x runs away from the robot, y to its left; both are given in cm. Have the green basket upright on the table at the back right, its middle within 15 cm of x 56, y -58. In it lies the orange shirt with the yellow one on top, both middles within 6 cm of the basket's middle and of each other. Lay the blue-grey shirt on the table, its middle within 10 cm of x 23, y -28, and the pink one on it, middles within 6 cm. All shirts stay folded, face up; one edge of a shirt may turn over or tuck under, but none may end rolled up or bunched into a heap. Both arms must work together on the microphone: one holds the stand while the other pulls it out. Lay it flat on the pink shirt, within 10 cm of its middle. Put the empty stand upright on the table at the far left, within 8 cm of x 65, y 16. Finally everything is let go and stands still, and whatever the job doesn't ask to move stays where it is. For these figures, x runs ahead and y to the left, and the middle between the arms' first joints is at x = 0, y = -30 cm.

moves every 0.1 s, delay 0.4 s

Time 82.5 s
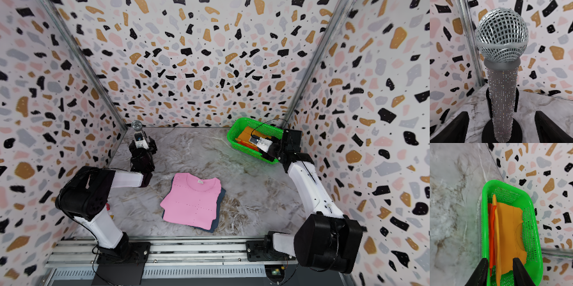C550 R556642370472558576545438564025 L402652387459500591591509541074

L508498510502508502500
L505497510502505502500
L502499509501504502500
L500502509500503502500
L499502508
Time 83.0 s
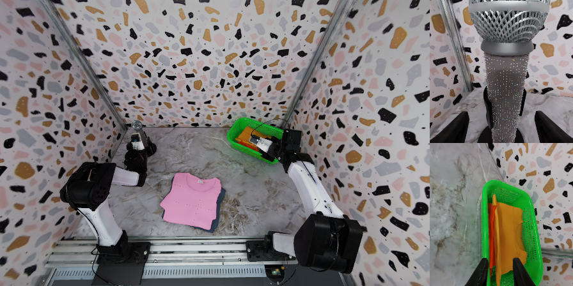C550 R556642370472558576545438564025 L399656392473497596596509527074

L501503505
L502503502
L502504501
L502504500
L501504500
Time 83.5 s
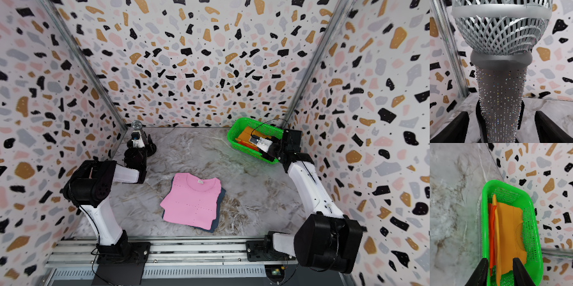C550 R556642370472558576545438564025 L399655395477495597597509524074

L501503500
L501502500
hold
hold
hold
hold
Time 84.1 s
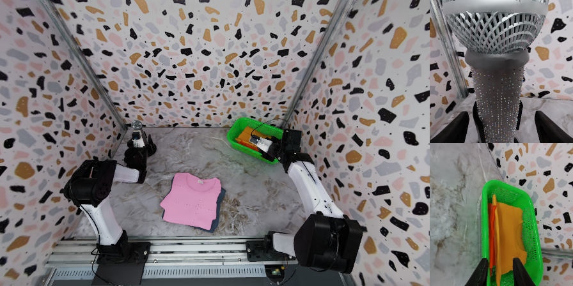C550 R556642370472558576545438564025 L400655396478495597597510523074

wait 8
L500501500500500500460
L500501500500500500460
L500501500500500500460
L502502500500501500460
L502501500500501500460
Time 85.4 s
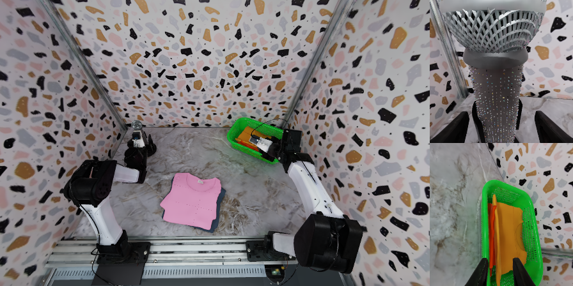C550 R556642370472558576545438564025 L400655396478495597597511522066

L501502500500501500460
hold
L501501500
L502501500
L502501500
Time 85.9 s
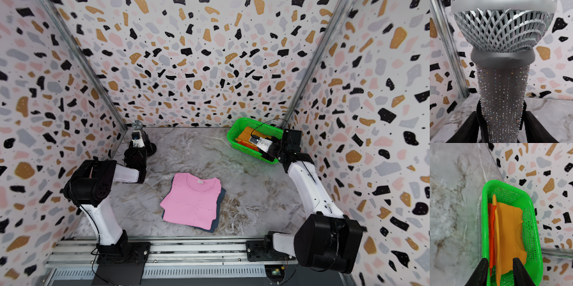C550 R556642370472558576545438564025 L399655395477495597597511523050

L502501500
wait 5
L502487499501500500490
L502474499503500500490
L503459498505500500490
L504445497507500500490
L506431497511500500490
L505429497514500500490
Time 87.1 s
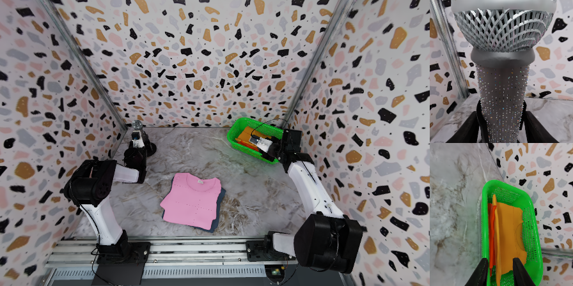C550 R556642370472558576545438564025 L399655395478495597597511523050

L516422494518505499490
L515423495520504499490
L513423495521503499490
L510424496522502499490
L507424496523501499490
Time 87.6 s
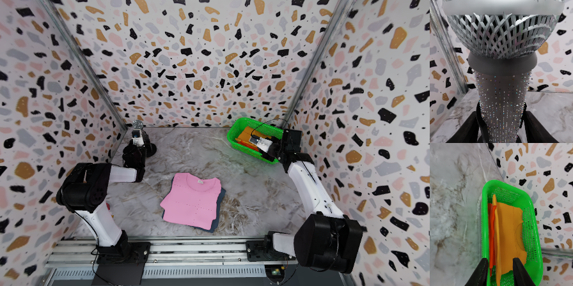C550 R556642370472558576545438564025 L400655395479503598597513520050

L506424496523501499490
L506424496523501499490
L504425496523500498490
L500428497523499498490
L506424494524502498490
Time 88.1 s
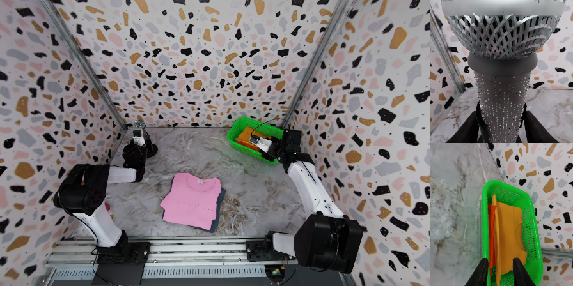C550 R556642370472558576545438564025 L402655395482506598598513517050

L510429491523505499490
R490498506501498504514 L525445487519511499490
R481497512502496509514 L537463485515517499490
R478496515502495510507 L537476487512517500490
R469495520503493514519 L539484484510518500490
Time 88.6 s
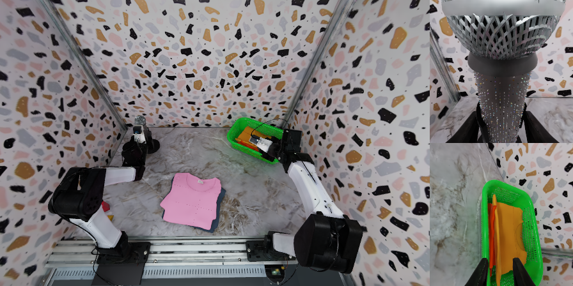C550 R556642370472558576545438564025 L407645394487499599599511513050

R463490523505492516519 L539487482510518500490
R463486524506492516510 L533485481510516499490
R460483524507491518512 L536481481511517499490
R457481523507490519512 L538477480512519498490
R461481520506491517507 L533476481513516498490
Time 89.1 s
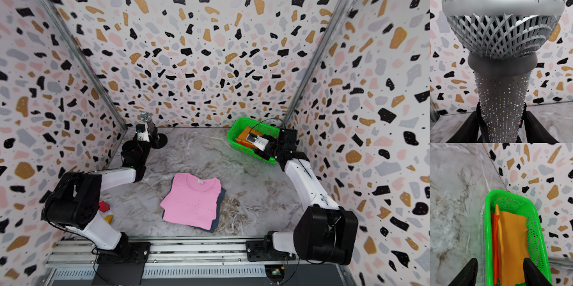C550 R551643373464555575548442566052 L420637392506493600599510494050

R458482518505489518500 L536478479512518498490
R456481516505489519500 L538479478512519498490
R460483514504489517500 L532480480512516498490
R458485510503488517500 L535480480512517498490
R457484509503487517500 L537480480512518498490
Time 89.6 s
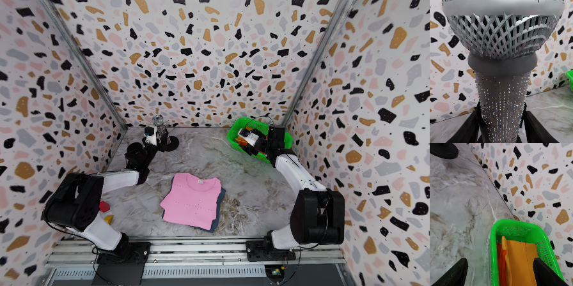C550 R536643381446544572552450569069 L436638388529494595595510471050

R461485507503488515500 L532480482511516498490
R457487504501486516500 L529487485511514497490
R455488501500485517500 L526493489511513497490
R462488500501487514500 L517495493511509497490
R460491496500486514500 L510505498510505497490
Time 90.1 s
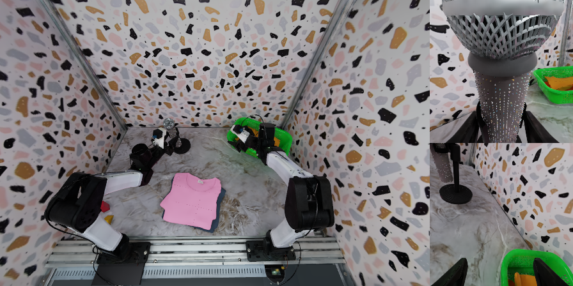C550 R522642385430531564552460576070 L451638382551493586586510450050

R458491494499485514500 L503512501509501497490
R462492495499486512500 L499511502509499497490
R460495492498485511500 L497513501508498497490
R459495490498485511500 L496514500507498497490
R460496490499485511500 L495514499507498497490
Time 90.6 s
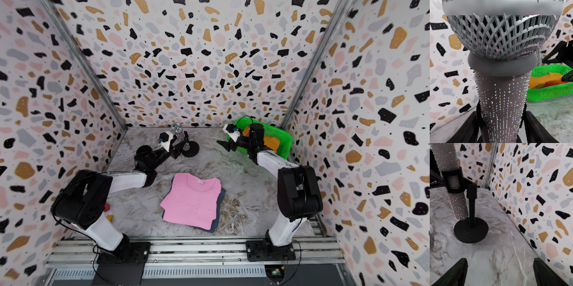C550 R507642385416519551545470584070 L460640377565491576576511436050

R459499487498485510500 L495518498505498498490
R462499487497486508500 L495520496503498499490
R466498488498487507500 L494519495502498499490
R470497490499489506500 L494518496502498499490
R480498494499492505500 L494513496503498499490
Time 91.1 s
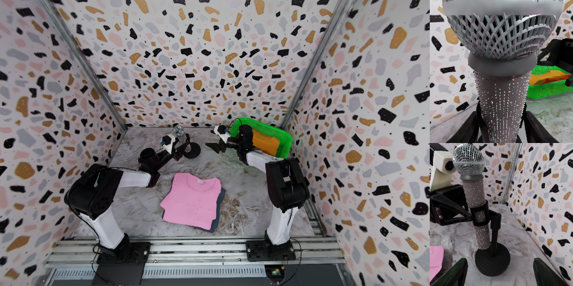C550 R491643381406509534532479593070 L461646379565491575576511436050

R483499495499494504500 L494513497503498499490
R485499496499495504500 L494513496503498499490
R484500496499495503500 L494514496503498499490
R485501497499495503500 L494515496502498499490
R487501498499496502500 L494515496502498499490
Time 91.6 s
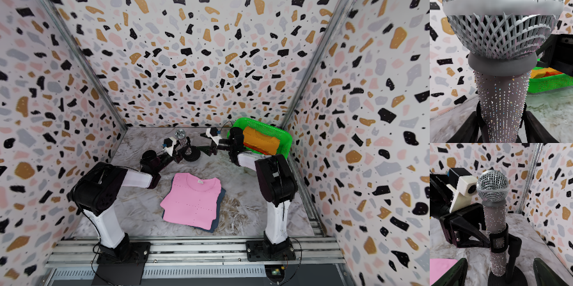C550 R480644377402503520519484597070 L461651379565494576576509435050

R488501498499496502500 L494514496502498499490
R487502498499496502500 L494514496502498499490
R487502498499497502500 L494514496502498499490
R490503499 L494512496503498499490
R493502500 L494511497503498499490
